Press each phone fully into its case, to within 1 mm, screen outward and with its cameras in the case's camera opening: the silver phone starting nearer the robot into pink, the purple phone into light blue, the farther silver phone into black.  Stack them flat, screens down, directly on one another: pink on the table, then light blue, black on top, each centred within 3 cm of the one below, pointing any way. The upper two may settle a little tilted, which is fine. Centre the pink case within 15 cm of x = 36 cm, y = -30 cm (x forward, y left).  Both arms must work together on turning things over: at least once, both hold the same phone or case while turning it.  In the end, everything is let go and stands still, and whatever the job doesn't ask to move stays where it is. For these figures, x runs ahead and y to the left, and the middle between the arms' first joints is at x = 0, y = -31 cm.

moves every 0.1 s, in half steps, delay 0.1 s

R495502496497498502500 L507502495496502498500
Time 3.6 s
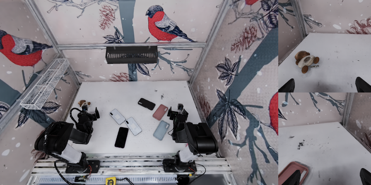C550 R570695373522521595597498478093 L402694373477518596597505523093

R493502493493498507500 L515502490492506496500
R483502483486496515500 L533502477483514490500
R474502477479494522500 L551504465477520484500
R461512468467494530500 L571520451463526482500
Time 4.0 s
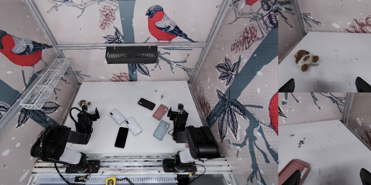C550 R570694371521525595598500478093 L404692371479521596598504521093

R452528463453492535500 L580542440449530479500
R447538454441496538500 L589558429436532481500
R446548443432498539500 L596558424429532481500
R439556430424504541500 L607560409417532485500
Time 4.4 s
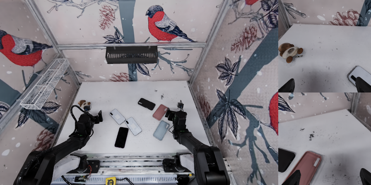C550 R562692368512541591598512482093 L417690364496536593600496505093

R438560417415508539500 L612564395410530489500
R433558407409516534500 L617564380403526497500
R435552399406522529500 L613564368400520503500
R438552392403530518500 L608562364399514516500
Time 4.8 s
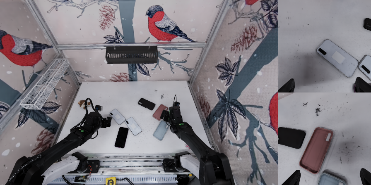C550 R550696360501571571594523476093 L439694352517567572598489487093

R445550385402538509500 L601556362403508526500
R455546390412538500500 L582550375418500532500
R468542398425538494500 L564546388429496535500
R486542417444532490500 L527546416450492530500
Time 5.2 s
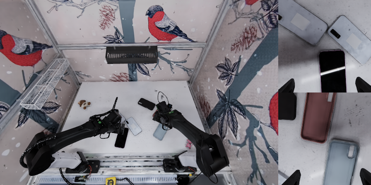C550 R538702349502594535590514458093 L461700336516592536597491479093

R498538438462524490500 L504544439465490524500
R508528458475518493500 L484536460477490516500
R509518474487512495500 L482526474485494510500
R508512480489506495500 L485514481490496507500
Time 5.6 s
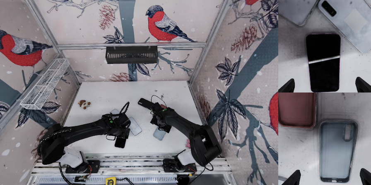C550 R536707342507598518585504447093 L465706329507597521598497482093

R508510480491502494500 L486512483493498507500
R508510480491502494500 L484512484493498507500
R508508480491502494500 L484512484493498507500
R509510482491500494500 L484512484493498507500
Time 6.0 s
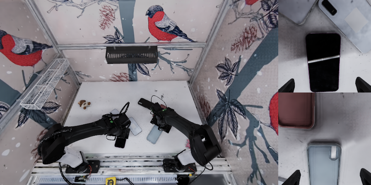C550 R536707342507598518584504445093 L465706329507598521598497483093

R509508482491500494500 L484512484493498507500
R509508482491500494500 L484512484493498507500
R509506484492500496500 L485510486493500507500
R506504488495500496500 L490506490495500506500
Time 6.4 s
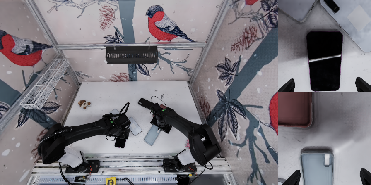C550 R536708341508598516584502445093 L464707328506598519599498484093

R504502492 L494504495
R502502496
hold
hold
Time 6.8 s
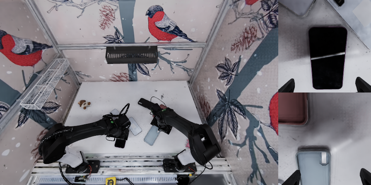C550 R537708339509599513584500445093 L463708327503598517599500484093

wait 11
R504498519 L504504502
R507498539 L505510504
R513492586501504502500 L509520506
R518482631505504504500 L513530508
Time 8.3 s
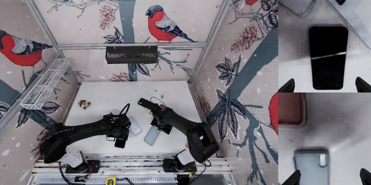C550 R538710341511599511583497445093 L463709327502599517599500484093

R520476666508502504500 L513532508
R522476672508500504500 L510534508502502496500
R519484657506498505500 L509528506
R518490636503496505500 L508524504
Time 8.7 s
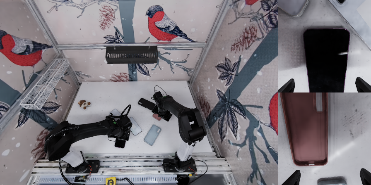C550 R542709366511598513580499440093 L464713327502599516599501484093

R514504587499496503500 L506520505
R509514555498494504500 L505520504
R503516522498494504500 L504520502
R500510514499496506500 L501522502
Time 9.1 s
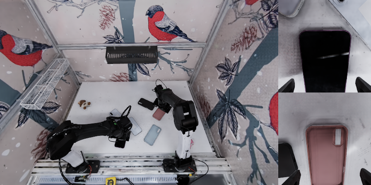C550 R544711380512598513580498440093 L465716328503598517599500484093

R497500514502498506500 L501518502
R497496514505498507500 L501516502
R497494514505498507500 L501510502
R497494514505498507500 L501508502
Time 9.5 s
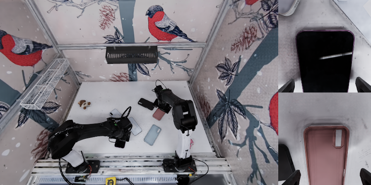C550 R544712380512598512580498440093 L465718328503598517599499484093

R499494513502498506500 L500506500
R500494510502498506500 L500506500
R500496510 L500506500
R497494509 L498506501
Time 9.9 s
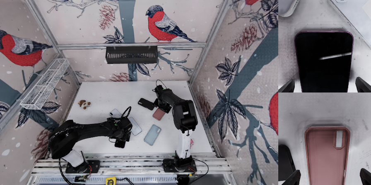C550 R544712381511599513580499441093 L465719328504598518599499484093

R496494508 L497504499
R496496508
R498498504
hold
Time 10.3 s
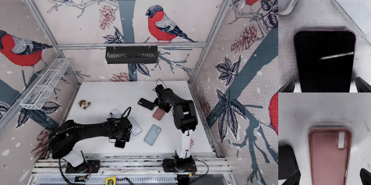C550 R544712382509599514581501441093 L465719328504598517599499484093

hold
hold
hold
R504506502 L501498502500500500494
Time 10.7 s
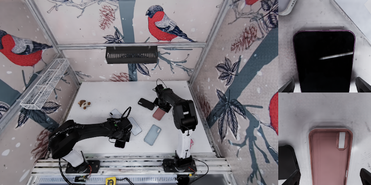C550 R544712382509599514581501441093 L465719328504598517599499483093

R506510505500502500500 L500498500500500500494
R512518511500504500500 L500498500500500500488
R517522517500506500500 L502498499500500500488
R514524517 L500498500500500500488
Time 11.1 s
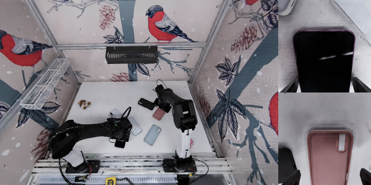C550 R545714383509599513580500440093 L465719328504598517599499483081

R509522513 L501498502500500500488
R505520507 L501498502500500500488
R501520504 L503498501500500500488
R503520501 L500490500500500500494
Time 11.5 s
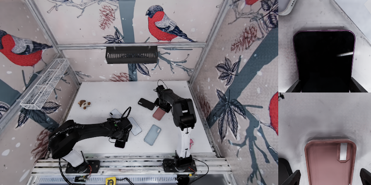C550 R546717385509599514579501439093 L465719328504598517599499483072

R504520495 L500480500500500500494
R503518491 L501456502500500500494
R504514488 L504430502502500499504
R505514487 L528416502503506498500
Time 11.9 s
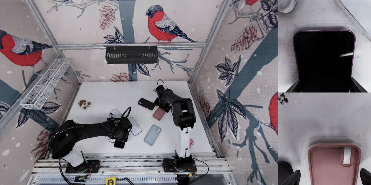C550 R546718386509598515579502439093 L464718327502599516599501483072

R504514485 L548412503505510497500
R504514485 L587438496503520498500
R504512488 L611462489501528502500
R503506493 L635490484499536506500
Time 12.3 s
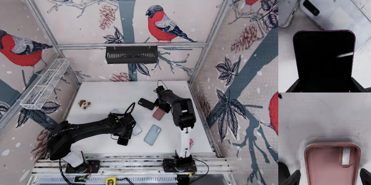C550 R546719385509599514579501439093 L475706328507598518597497476072

L648498485501538504500
L653496489501540502500
L654494491502540499500
L630498498502534499500
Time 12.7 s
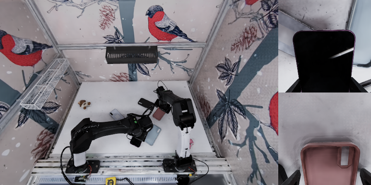C550 R546720385510599513579501439093 L500706326509598516590499457072

L603506502501528502500
L559508505499518503500
L532508507499512503500
L509502503499506503500
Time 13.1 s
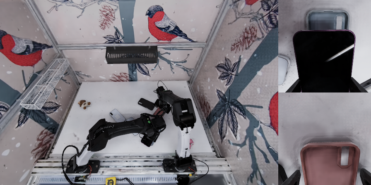C550 R546720385510599513579500439093 L516708326512598515584498445072

L507496503
L508492504
L509492503
L509494503
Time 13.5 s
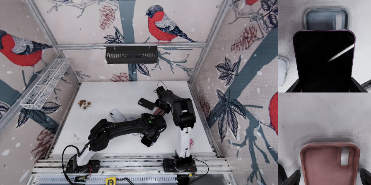C550 R546720385510599513579500439093 L516709326510599514583500444072

L509494503
L509494503
L505496504
L503500501
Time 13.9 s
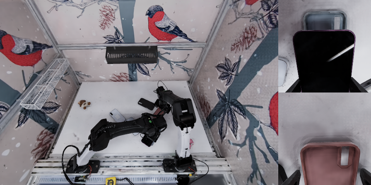C550 R546720385510599513579500439093 L517708327511598514583499444072

hold
hold
L505506507
L509510513
L518518522
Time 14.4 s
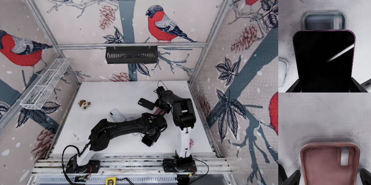C550 R546720385510599513579500439093 L518708327511598514583499444072

L520520525
L518518526
L512512524
L506510520
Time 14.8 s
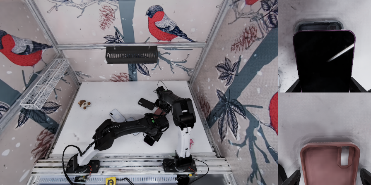C550 R546720385510599513579500439093 L521712329511598514582499443072

L503510515
L502512513
L501510512
L504510512
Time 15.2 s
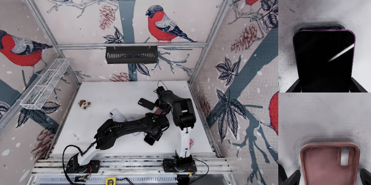C550 R546720385510599513579500439093 L522714330510599514582500443072

L505510511
L505510511
L504512509
L501510509
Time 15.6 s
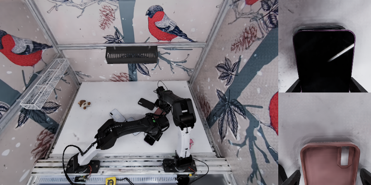C550 R546720385510599513579500439093 L522715330510598514582500443072

L500508507
L498508508
L497508507
L497508507
L496508505
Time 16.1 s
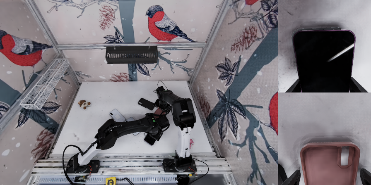C550 R546720385510599513579500439093 L523715331511598515582499443072

L495508503
L498504501
hold
hold
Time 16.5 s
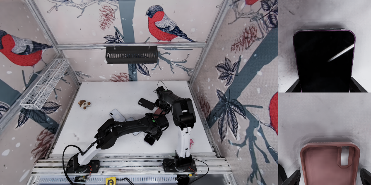C550 R546720385510599513579500439093 L522716332511598514582499443072

hold
hold
L500498500500498500514
L500498500500498500514
L500498500500498500510
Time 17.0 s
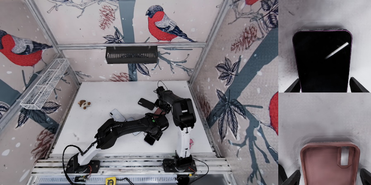C550 R546720385510599513579500439093 L522716332511598514582499443079

hold
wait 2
L500492500
L498486501
L498480501500500500500
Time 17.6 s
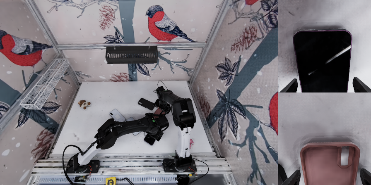C550 R546720385510599513579500439093 L522716332511598515582499443084

L497478499
L496482501
L494484499
L496486501500502500494
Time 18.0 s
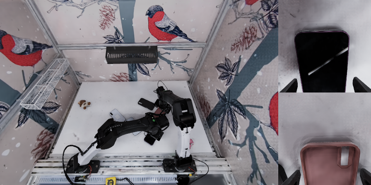C550 R546720385510599513579500439093 L523715332511598515582499443084

L496486501500502500494
L497486499500500500488
L497488499500500500488
L498486501502500499488
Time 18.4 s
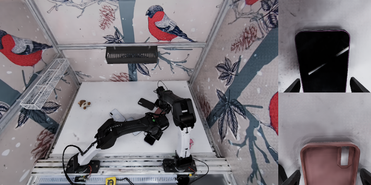C550 R546720385510599513579500439093 L522715332511598514582499443073

L498488501502500499488
L501488502502500499488
L501488502502500499488
L501488502502500499488
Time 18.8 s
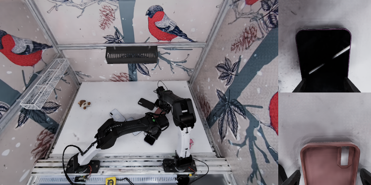C550 R546720385510599513579500439093 L522715331510598514582500443055

L501490502502500499488
L501492502502500499488
L501494502502500499492
L501496502
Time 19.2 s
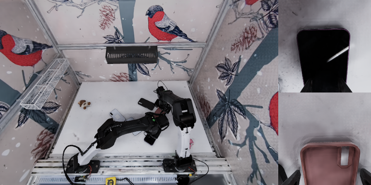C550 R546720385510599513579500439093 L522714331510598514582499443038

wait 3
L501504502
L501506502
L501512502
L500518500
L502522499
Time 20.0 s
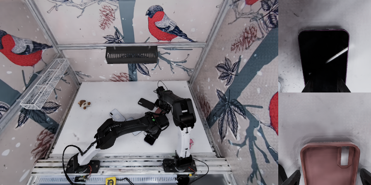C550 R546720385510599513579500439093 L522713332511598515582499443037

L500526500
L496528498
L493532497
L489536495496500505500
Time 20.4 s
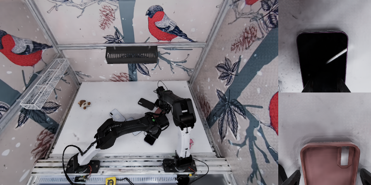C550 R546720385510599513579500439093 L522714332512598515582499443037

L489534495497500507500
L489536495497500507500
L485540493496500508500
L484546491495500511500
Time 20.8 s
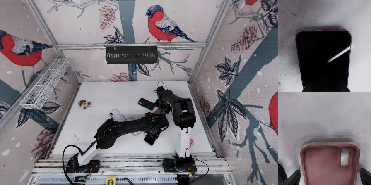C550 R546720385510599513579500439093 L522716332511598515582499443037

L482548491494500512500
L484548491495500511500
L480552489494500512500
L478558489493500515500
L478558489493500515500
L476560487493500515500
L476562487491500516500
L475562488491500516500
L476560487491500516500
L476560487491500516500
L476562487491500516500
L476560487491500516500
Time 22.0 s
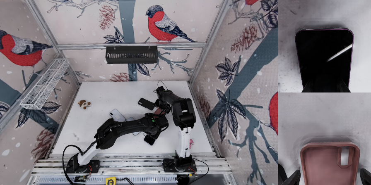C550 R546720385510599513579500439093 L522716332511598515582500443037

L476560487493500515500
L476554487493500515500
L478548489492500513500
L478548489492500513500
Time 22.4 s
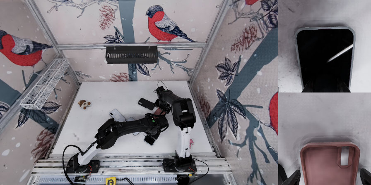C550 R546720385510599513579500439093 L521717331510598514582500443037

R500500500500502500494 L482534491495500511500
R500498500502502499494 L488518494496500508500
R500498500500502500488 L491486497497496499500
R500500500500502500488 L491452501497492492500
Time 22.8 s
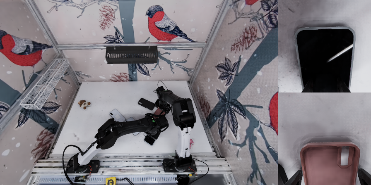C550 R546720384510599513579500439086 L521717331510598514582500443037

R500498500500500500488 L481432504492482478540
R499498503502500499488 L469412504488470462540
R499498503502500499488 L463404506485458443538
R499498503502500499494 L474404511485450425517
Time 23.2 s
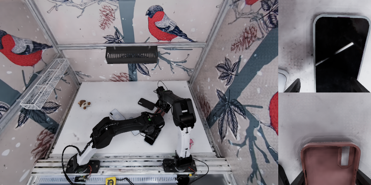C550 R546720384510599513579500439075 L514714331512599511587495451079

R501492502502500499494 L483414514484448414509
R501484502502502499494 L489422515482450408500
R498464501503502501504 L493418517483452402500
R497446499 L495410521485456398500
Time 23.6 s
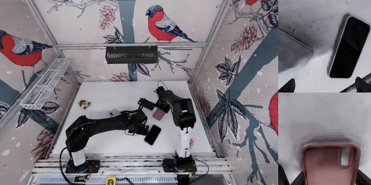C550 R546720384510599512579500439075 L500707332538592509591465478092

R481428496514502513500 L493396522488462394500
R464418491523502523500 L490386524491468392500
R437424473536502541500 L481378525496476389500
R414438460543502555500 L470370523500482388500
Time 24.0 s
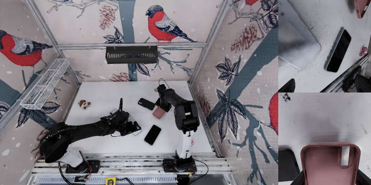C550 R545710382505598518578508437075 L489702334568572516572431504092

R389446460548498569500 L459362521506494389500
R376442472553494577500 L452352519514502390500
R369432483555488583500 L453348513524514401500
R366424486555484586500 L452348501532522412500
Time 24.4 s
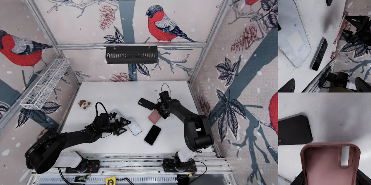C550 R533704369478591536570540441075 L477694339589538526534408519092

R363414485551476588500 L477362492535528432500
R361406479551470588500 L497384482535530449500
R361398475550462590500 L519410475530526467500
R362392469549454588500 L526432475526520477500
